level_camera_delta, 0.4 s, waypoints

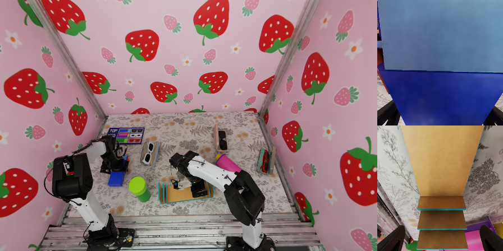R 47 812 304, 31 95 4, -12 0 99, 96. L -418 879 408, -1 100 -8, 100 1 1, 96. Camera 900, -2 76 65, 100 2 0

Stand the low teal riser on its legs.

R504530500501500500501 L501454502499500499501
